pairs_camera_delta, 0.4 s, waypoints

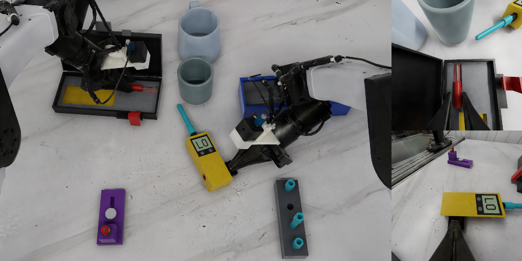R 77 64 739, -77 59 25, -45 -77 45, 0. L -145 -99 825, 58 38 72, -8 91 -41, 19. Camera 703, -1 -47 -88

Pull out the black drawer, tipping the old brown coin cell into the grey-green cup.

R: position x=+0 y=-6 z=-8 rotation rx=+0.7 ry=+0.5 rz=-0.8 | L: position x=+0 y=-2 z=-5 rotation rx=-0.4 ry=-0.2 rz=+0.1 grip=+10
